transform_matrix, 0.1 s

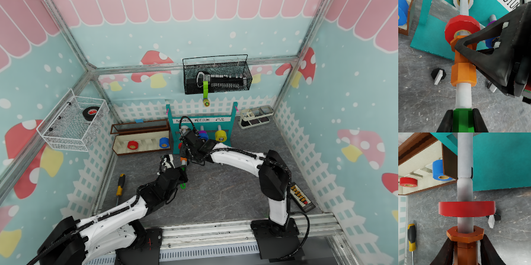R 352 90 158, 51 42 -75, -4 -86 -51, 30. L 263 100 150, 80 -35 -48, -4 -84 54, 21. Camera -96 34 852, 64 -3 -77, -7 -100 -1
right matrix: 0.861 -0.038 0.507 0.352 -0.286 -0.861 0.421 0.090 0.420 -0.508 -0.752 0.158; gripper: 0.030
left matrix: 0.593 -0.038 0.804 0.263 0.415 -0.842 -0.346 0.100 0.690 0.538 -0.483 0.150; gripper: 0.021

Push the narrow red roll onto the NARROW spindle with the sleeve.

right matrix: 0.864 -0.032 0.503 0.381 -0.275 -0.866 0.417 0.088 0.422 -0.499 -0.757 0.157; gripper: 0.029
left gripper: 0.000
